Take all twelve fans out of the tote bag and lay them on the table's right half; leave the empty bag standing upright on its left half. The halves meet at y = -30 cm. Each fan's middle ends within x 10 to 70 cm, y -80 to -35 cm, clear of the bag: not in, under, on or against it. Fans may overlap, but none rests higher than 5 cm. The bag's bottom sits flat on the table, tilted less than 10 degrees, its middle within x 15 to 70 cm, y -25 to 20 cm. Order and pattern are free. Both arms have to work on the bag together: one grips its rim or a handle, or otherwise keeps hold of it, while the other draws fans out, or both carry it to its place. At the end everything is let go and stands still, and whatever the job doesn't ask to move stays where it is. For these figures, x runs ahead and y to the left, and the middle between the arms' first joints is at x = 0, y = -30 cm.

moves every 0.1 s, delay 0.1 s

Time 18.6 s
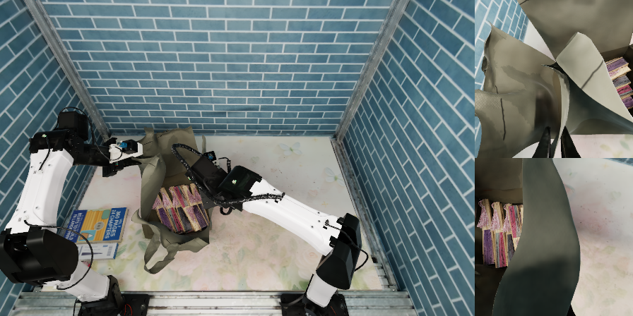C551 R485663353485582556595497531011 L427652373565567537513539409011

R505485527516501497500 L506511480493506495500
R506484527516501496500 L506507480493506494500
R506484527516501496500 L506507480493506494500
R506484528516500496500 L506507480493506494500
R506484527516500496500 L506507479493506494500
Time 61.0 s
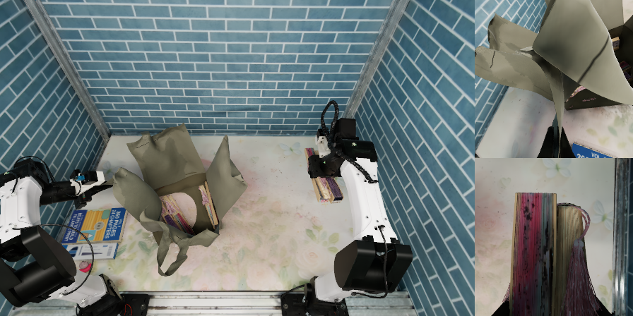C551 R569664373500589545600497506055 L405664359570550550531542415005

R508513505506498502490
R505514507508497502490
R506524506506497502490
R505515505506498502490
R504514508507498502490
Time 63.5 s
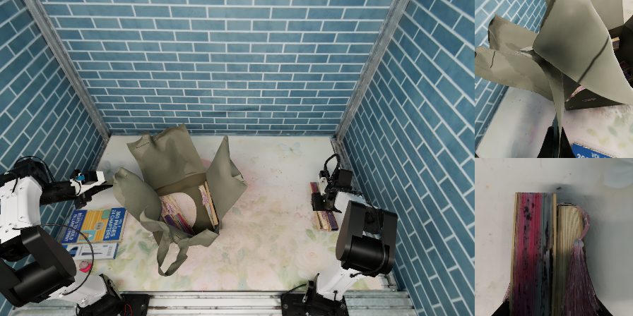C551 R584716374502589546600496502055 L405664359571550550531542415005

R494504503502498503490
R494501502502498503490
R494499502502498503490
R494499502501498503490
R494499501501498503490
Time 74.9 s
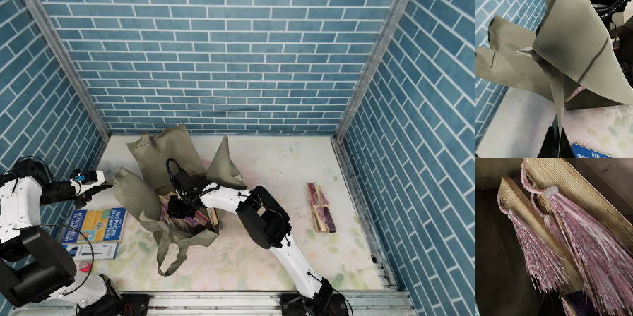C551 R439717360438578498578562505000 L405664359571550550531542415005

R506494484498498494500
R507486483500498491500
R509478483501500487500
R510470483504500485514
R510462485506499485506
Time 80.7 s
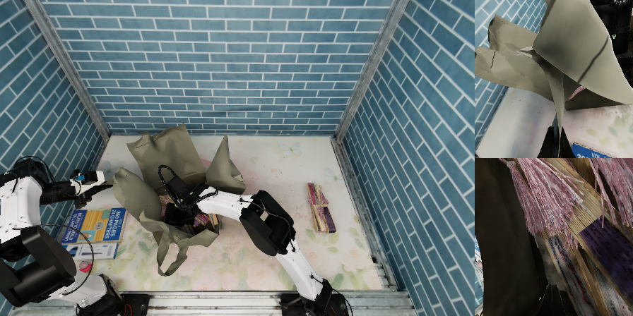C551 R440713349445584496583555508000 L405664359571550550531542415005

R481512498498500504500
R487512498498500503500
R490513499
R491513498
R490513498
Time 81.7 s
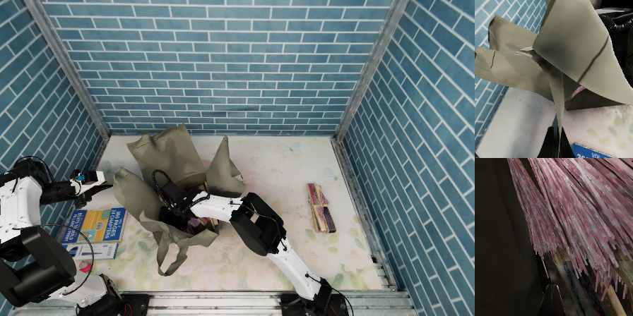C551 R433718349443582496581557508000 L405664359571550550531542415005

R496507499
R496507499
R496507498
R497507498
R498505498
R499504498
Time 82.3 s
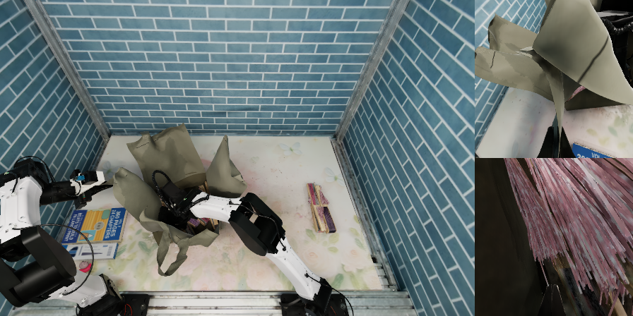C551 R432719349442581496581558507000 L405664359571550550531542415005

R500504498
R501504498
R502504498
R502504498
R502504498
R502504498
R502504498
R502503499
R502503499
R504502500
R506500501
R512500504
R518500507
R523500510
R527500511
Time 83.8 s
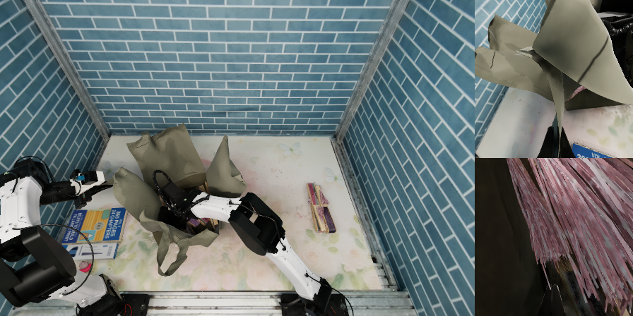C551 R432719349439579494579561507000 L405664359571550550531542415005

R531499514500501496500
R534499518500502495500
R530499516501503494500
R526499513501503494500
R520493508501503494500
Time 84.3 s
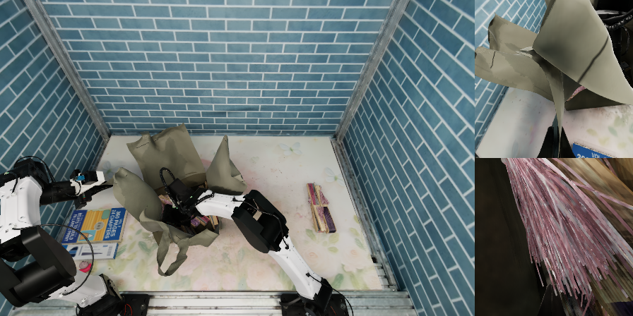C551 R435719351437577492577563509000 L405664359571550550531542415005

R516487505501503493500
R517478506503503490500
R517469506505502486500
R516462508508500485514
R513457508511498486507
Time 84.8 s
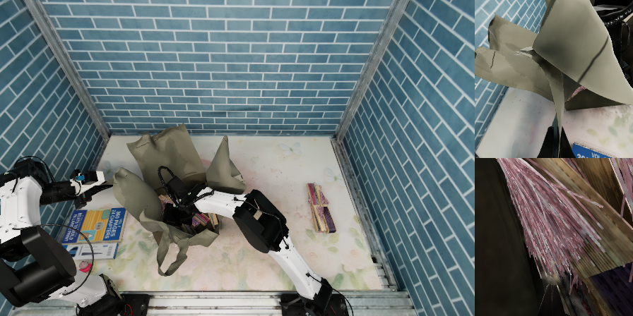C551 R438717351445583493583556508001 L405664359571550550531542415005

R514466507514494488512
R519479506516492488506
R523486508519490488520
R522482513522488490515
R519476515524487492522
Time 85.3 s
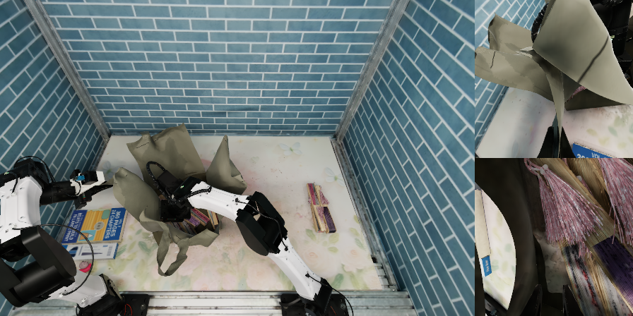C551 R440710352457590502588542523024 L405664359571550550531542415005

R518470515525486494515
R517464516527485495522
R515459517528485496515
R512457519528485498523
R511458520529485498515
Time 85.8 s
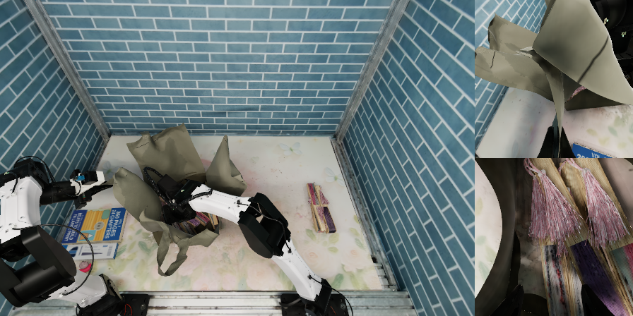C551 R446710354466593515585523547060 L405664359571550550531542415005

R510459520528486498521
R509459520528486498514
R506460519524488500513
R505462515520490501506
R503466511515494502500
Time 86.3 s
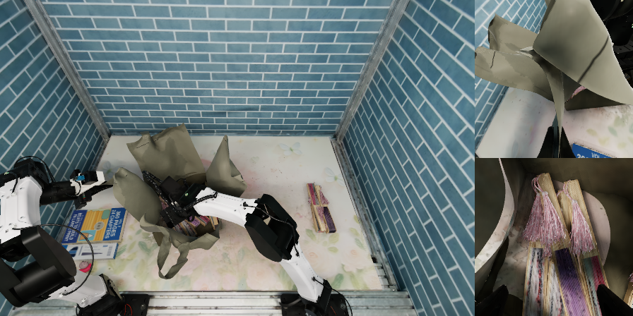C551 R449707358468589532577504564088 L405664359571550550531542415005

R502469509511496502500
R501469508508498504500
R501469507507499504500
R501469507506500505500
R501469507506500505500
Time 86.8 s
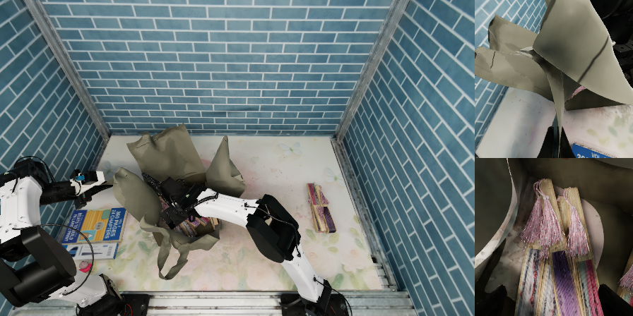C551 R449706358469588535573499568090 L405664359571550550531542415005

R501472506506501505500
R501479506504501504500
R501490505502501502500
R501501503
R501505501
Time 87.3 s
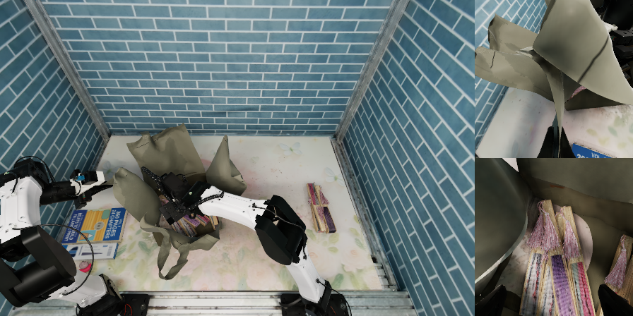C551 R449697360464584540573498568090 L405664359571550550531542415005

R500504500
R500504500
R500504500
R500504500
R500504500
R500504500
R500504500
R500504500
R500511505498502500500
R501518511495504502500
R501530518492506504500
R500536523490507506500
R498528517492506506500
R495526509493504507500
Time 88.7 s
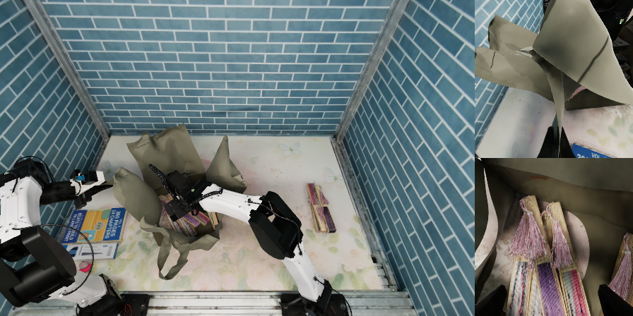C551 R451706366466586537577503564090 L405664359571550550531542415005

R493523503494502508500
R493524499495500507500
R494527497495500506500
R496520498496500504500
R496511499497500504500
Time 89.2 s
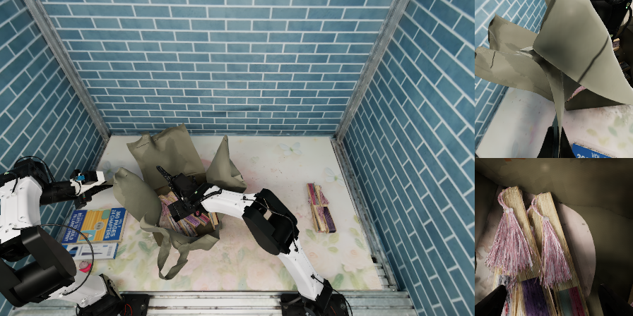C551 R451715367463586534579509561090 L405664359571550550531542415005

R492503498498500503500
R490502494499500503500
R488503491
R486502491
R484503488
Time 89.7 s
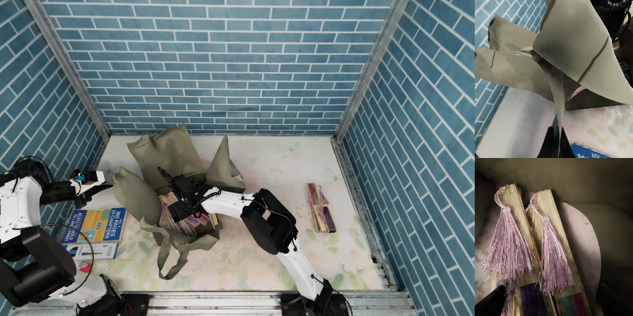C551 R450717367462586534579511560090 L405664359571550550531542415005

R484501490
R487499493
R490499495
R493500496
R493500497
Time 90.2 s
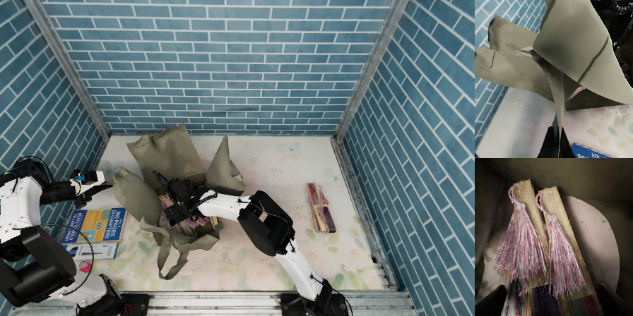C551 R447717365461586533579512561090 L405664359571550550531542415005

R493500497
R493501497500500500500
R495502496501500499500
R497502497501500497500
R500503498502500496500
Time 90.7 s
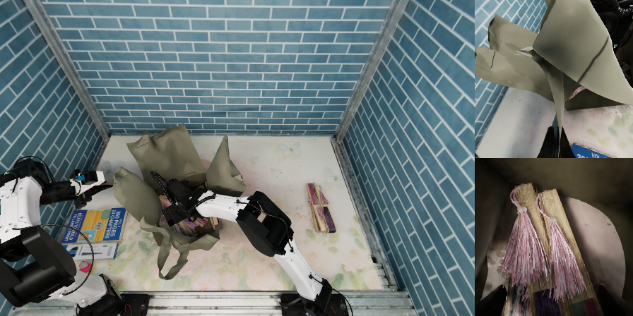C551 R446717364461586534579511561090 L405664359571550550531542415005

R501504499502500495500
R502505498502500495500
R502505498503499495500
R501505499503499495500
R501506498503499495500
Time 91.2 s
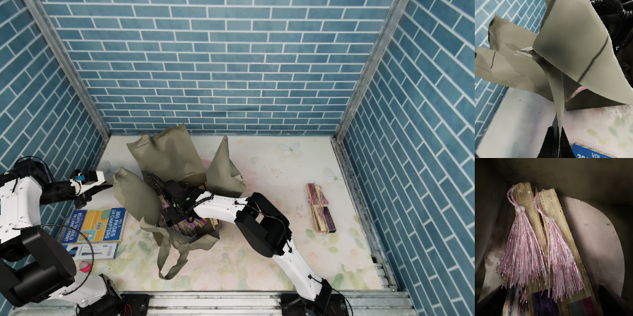C551 R445717364464586536580507560090 L405663359571550550531542415005

R500507498503499495500
R499508498503498495500
R499509497503498495500
R499510497503498494500
R499511497503498494500
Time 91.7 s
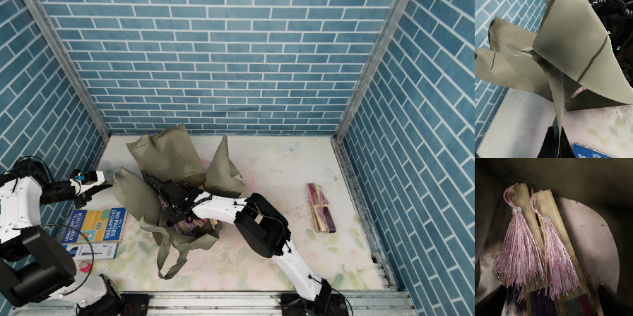C551 R446717365468586539580503559090 L405663360571550550531543415005

R499511496503497495500
R499512496502497496500
R499512495501497496500
R499512495501497496500
R499512495501497496500
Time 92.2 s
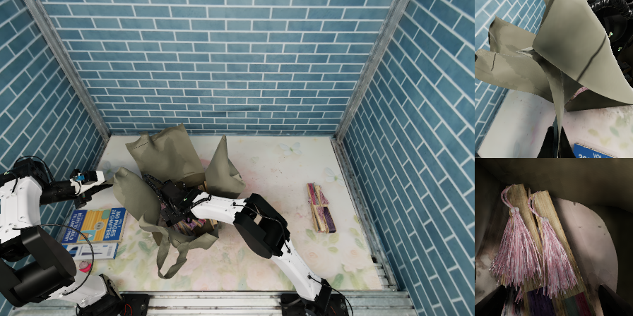C551 R446716365469586541581500559090 L405663360570550550531543415005

R499512495500497497500
R498513494500497497500
R498513494500497497500
R498513494500497497500
R499512494499497497500
R499512494499497497500
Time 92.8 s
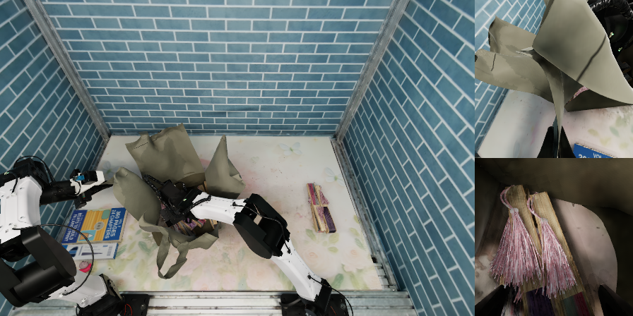C551 R446716366470586542581499559090 L405663360570550551531543415005

R498512494499497497500
R499513494499497497500
R499509495496498502500
R500505497494499506500
R500502498491500510500
R501498500489501514500
R503498499491501511500
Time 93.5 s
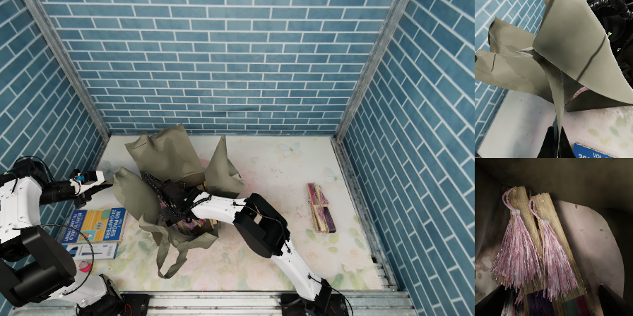C551 R445717366466585540580504560090 L405663360570550551531543415005

R505496498493501507500
R507495497495501504500
R507494498495501503500
R507494497495501503500
R507495497495501503500
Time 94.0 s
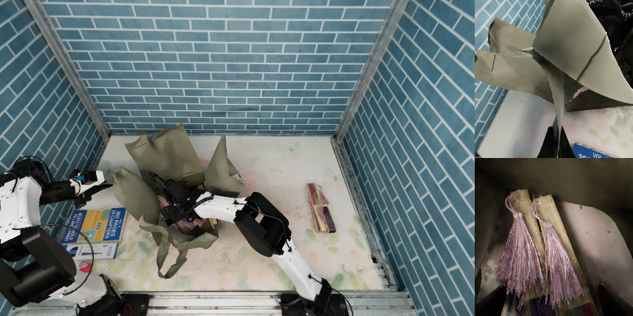C551 R444717366461584538580510560090 L405663360570550551531543415005

R505495496496499503500
R503496495498498502500
R501497495500498501500
R499498496502497500500
R499498496503496500500
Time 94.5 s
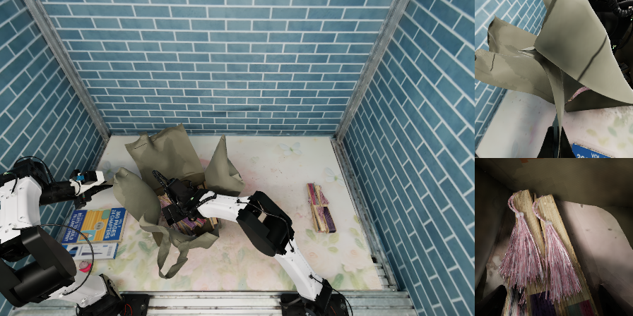C551 R445717366457583535579515560090 L405663359571550550531542415005

R498498496503496500500
R497498495504495501500
R495498494504494501500
R494498494504494501500
R493498493504493501500
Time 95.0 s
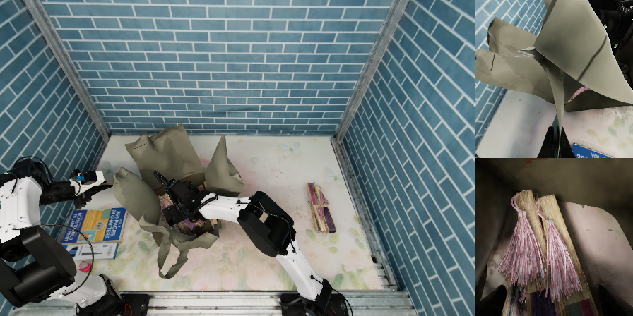C551 R445717365455582536577515562090 L405663359571550550531542415005

R493498494504494501500
R493498494503495501500
R493498494502496501500
R493498494502496500500
R494498494502496500500
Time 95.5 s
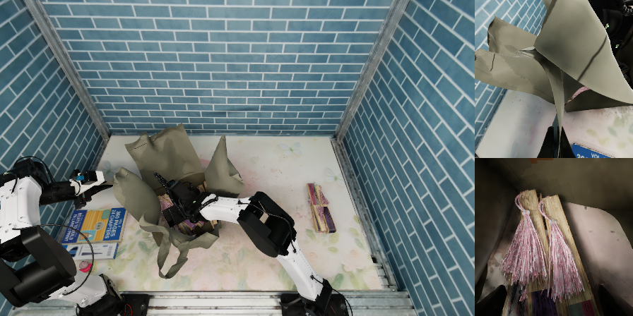C551 R445717365454581537576514564090 L405663359571550550531542415005

R494498495502496500500
R495498496501497500500
R497498499
R499498501
R499498502
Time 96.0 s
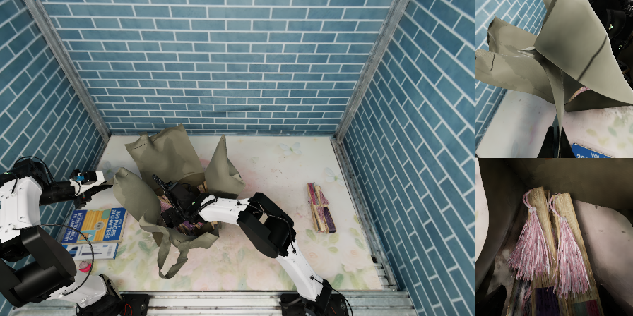C551 R443717363453581535573514567090 L405663359571550550531542415005

R499498502
R499498502
R500498502
R500498502
R499498502
R500498502
R500498502
R500498502
R499497502
R499495502
R499495502
R499496501
R500497500501501500500
R499497500502502500500
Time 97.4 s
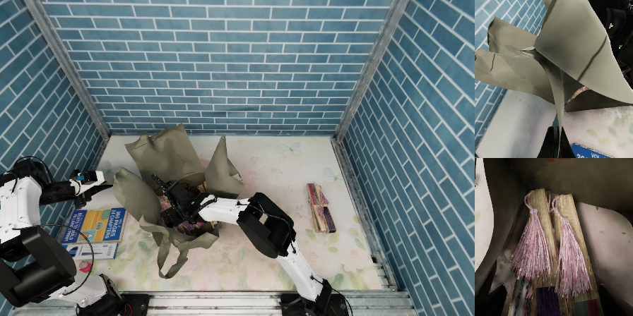C551 R443716363453581535573513567090 L405663359571550550531542415005

R499498499502503499500
R499498499502504499500
R499498499502505499500
R499498500501506499500
R500498501501505500500
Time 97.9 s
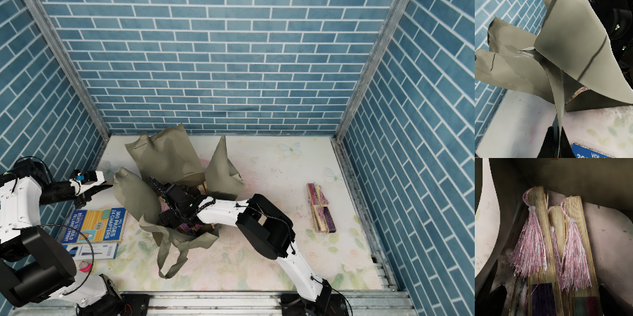C551 R443716362455581538574510566090 L405663359571550550531542415005

R499498502501504500500
R498498502
R498498502
R498498502
R497499502
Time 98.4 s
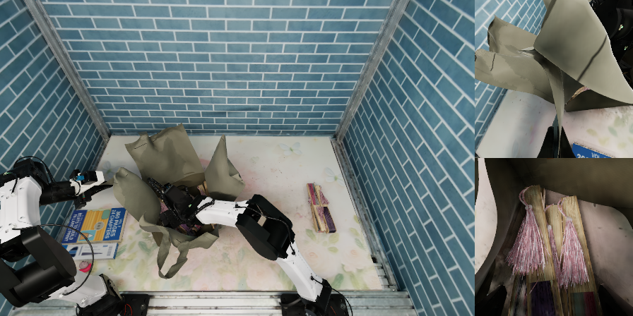C551 R443716362457581539576509564090 L405663359571550550531542415005

R497499502
R497499502
R497499502
R497499501
R498499501
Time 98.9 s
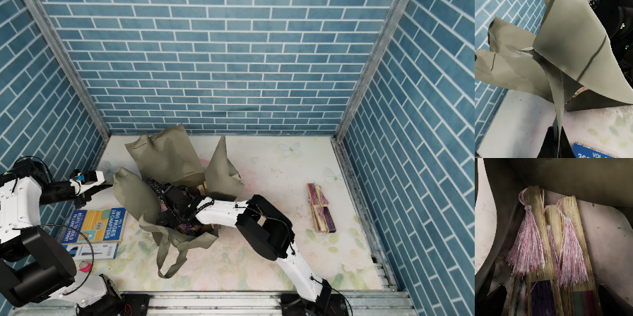C551 R443716362458581540577509563090 L404663360570550551531543415005

R498499501
R498499501
R495499504
R492499507
R490499509
R491500509 L502500497
R491500508 L503501497
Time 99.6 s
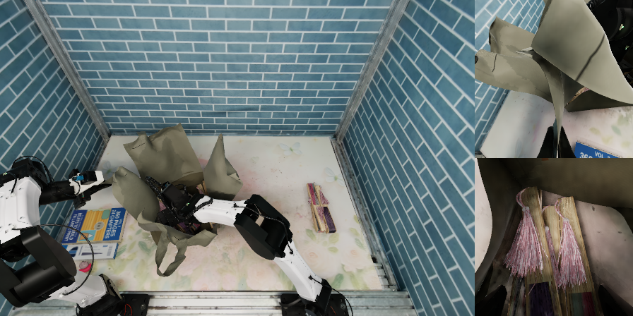C551 R442716363459582540577508563090 L404663360570550552531544416005

R492499506501499503500 L504501497
R492499506501499504500 L504501497498501499500
R493499505501499504500 L504501497497501498500
R493499505501499504500 L504501497498501499500
R493502506502499503500 L504501497498501499500
R493504506503499502500 L504501497498501499500
R493505506504499501500 L504501497498501499500
R493505505504499501500 L504501497498501499500
R493506505504499500500 L504501497498501499500
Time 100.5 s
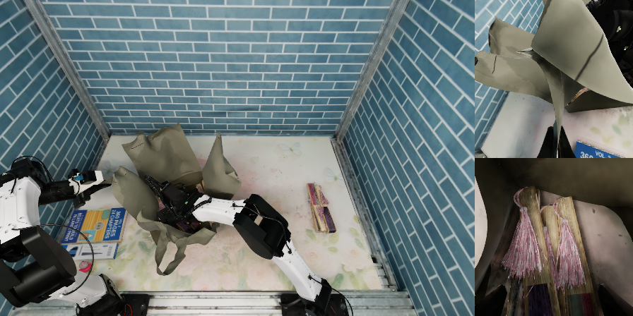C551 R441716364459582540577508563090 L403663360569550552531544416005

R493506505505499499500 L504501497498501499500
R493506505505499499500 L504501497498501499500
R494507503505499499500 L504501497498501499500
R494506501504499499500 L504502497497501499500
R494506500503499500500 L504502497498501499500
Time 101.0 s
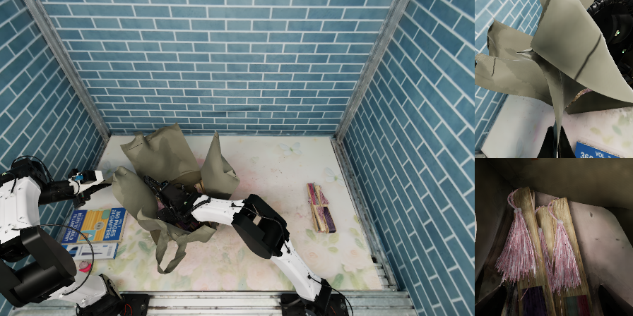C551 R441717365461582542578505563090 L404663360569550552531544416005

R494506500503499500500 L504502497
R494506500 L504502497498501499500
R494506500 L503502497497501499500
R494506499 L503502497497501499500
R494506499 L503502497
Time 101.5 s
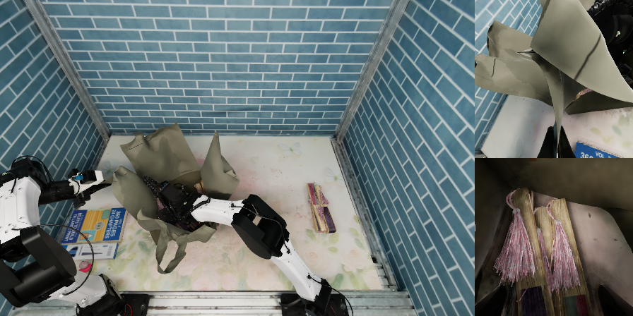C551 R441717365462582543578504563090 L404663360570550552531544416005

R494506499 L504502497497501499500
R494506499 L503502497
R494506499 L503502497497501499500
R494506499 L503502497
R493506499 L503502497
R494506499 L503502497
R497500499 L503502497
R501494498 L503502497
R507485496 L503502497
R513476494 L503502497
R517468491500499501500 L503502497
R521460489498500501500 L503502497
R519468488493502502488 L502501498
R517483486488503501488 L502501498
R516499484481506501480 L501501499
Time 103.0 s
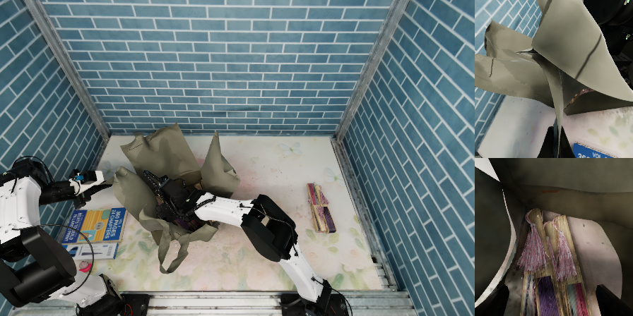C551 R441706364457578545578507563085 L404663360570550551531543415005

R514505482476507501486
R510502482474509504478
R510503484473509504485
R511509483472510503479
R511512482471509503486
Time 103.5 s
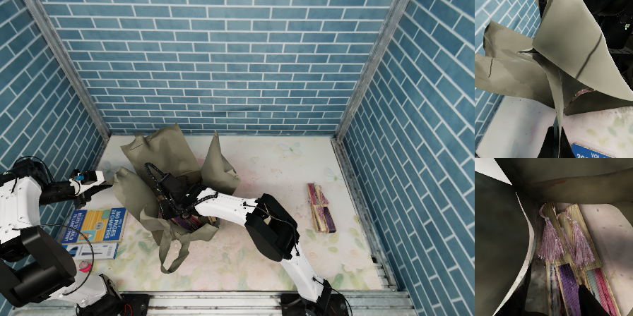C551 R440702359451582530581529551048 L405663359571550550531542415004

R510515481471509502478
R510515480470509502485
R510514481470509503479
R509511481471509503486
R507513483473508502488
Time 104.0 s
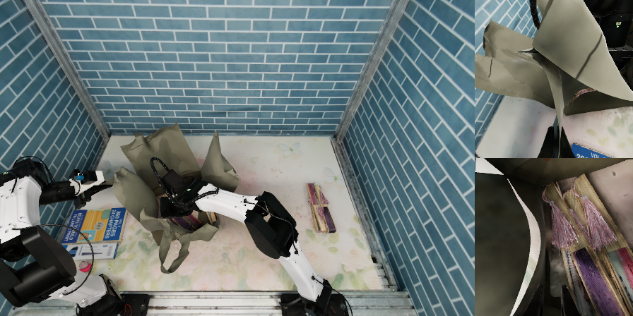C551 R438703355444582512581550530014 L405663359571550550531542415004

R505517484475507501495
R498528486480505500494
R494533489484503498500
R493531493489501498500
R493526495493500498500
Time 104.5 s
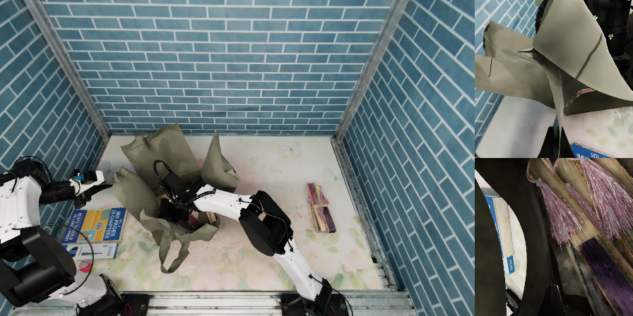C551 R435709352441581499580558511000 L405663359571550550531542415004

R495520494495499499500
R495516494496499499500
R497515494496499499500
R501513495497499498500
R502513496497499497500
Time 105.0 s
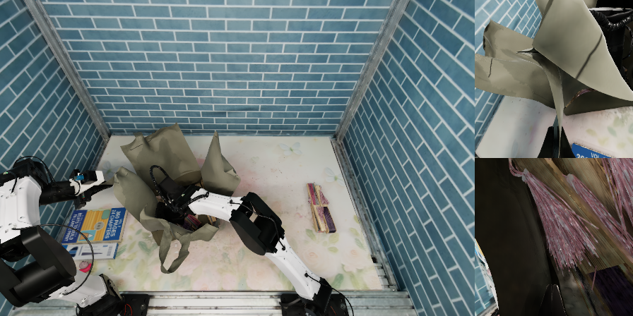C551 R430715351440580497580560509000 L405663359571550550531542415004

R503513496497499497500
R502514496497499497500
R502516496497499497500
R501518496497499497500
R501517497498499497500
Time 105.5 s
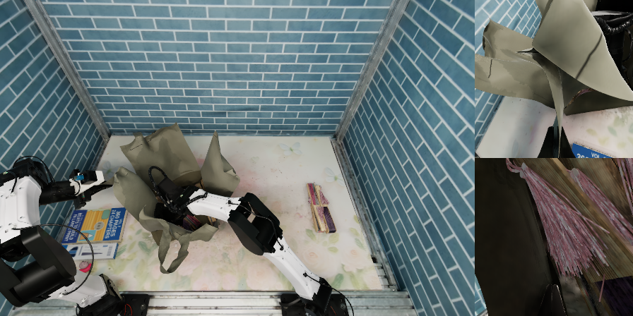C551 R429716351440580496579560508000 L405663359570550550531542415004

R502517497499499497500
R503517498499500497500
R504517498499500496500
R504517498499500496500
R504517498499500496500
R504517498499500497500
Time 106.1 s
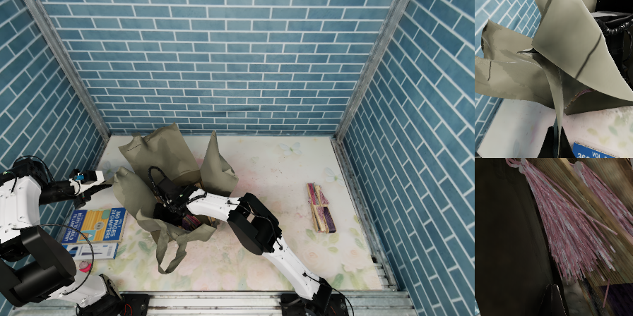C551 R428716351440579494579561508000 L404663359570550550531542415004

R504517498500500497500
R504517498500500497500
R504517498500500497500
R504517498500500497500
R504517498500500497500
R504517498500500497500
R504517498500500497500 L496503499499498500500
R504517498500500497500 L492505498498496501500
R504517498500500497500 L488508497497494502500
R504517498500500497500 L485510496497492503500
R504517498499500497500 L483512495496491503500
R505518497499500496500 L485510495497492504500
R506517497499500496500 L487507496497493503500
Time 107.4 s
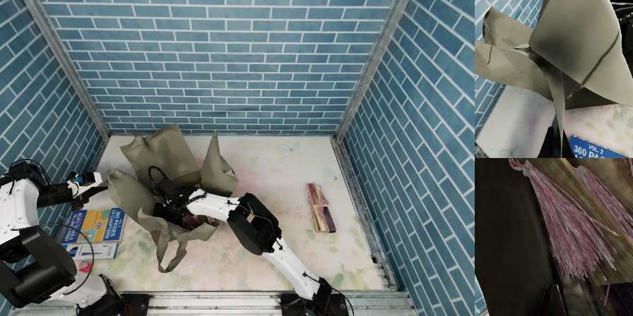C551 R428716351439579495578561508000 L401665359567553552535540415005

R506517497499500496500 L490505497498494503500
R506516497499500495500 L490505497498494502500
R507516496498500495500 L489507497498494502500
R507516497498500495500 L488508496497493502500
R507516496498500495500 L488508496497493502500
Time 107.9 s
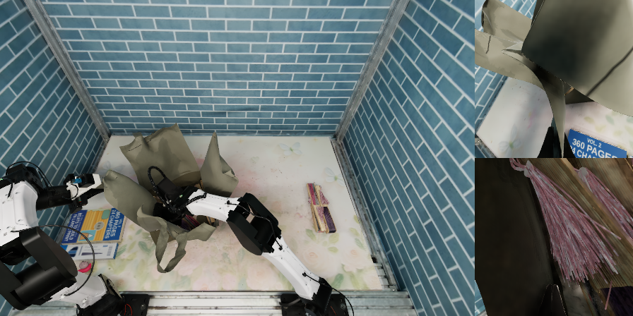C551 R427716351438579495578562509000 L399667358564554554537540416005

R507515496498500495500 L490506497498494502500
R508515497498500495500 L492504498498495501500
R508515497498500495500 L494503498498496501500
R508515497498500495500 L494502499498496501500
R508515496498500495500 L495502499499497501500
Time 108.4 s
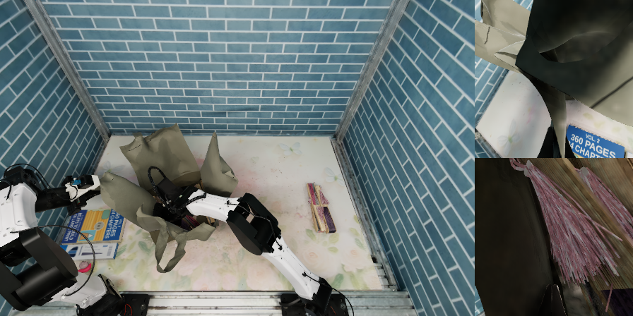C551 R427716351438578495578562509000 L398668357563556555538539416005

R508515496498500495500 L495502499499497501500
R508515497498500495500 L495501499499497501500
R508515496498500495500 L496501499
R509515496498500495500 L498499500
R509515496498500495500
